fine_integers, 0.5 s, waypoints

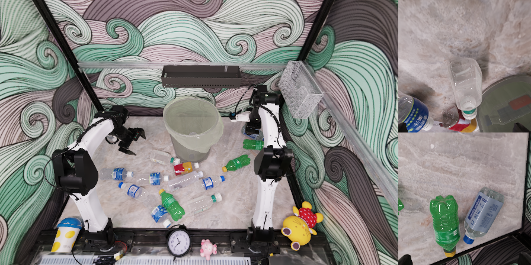R 491 -323 206, 32 3 -95, 94 -13 32, 91. L 402 235 144, 14 -32 -94, 89 -38 26, 94. Camera -127 -71 879, 64 0 -76, 1 -100 0
49143,-32266,20648,21932,19315,4005,9056,40160,23494,14441,23480,14991,-849,9352

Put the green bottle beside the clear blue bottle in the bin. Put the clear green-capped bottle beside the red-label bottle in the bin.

48304,-34149,16263,21971,19784,1393,9029,40200,23073,13730,22180,16684,-2407,9407
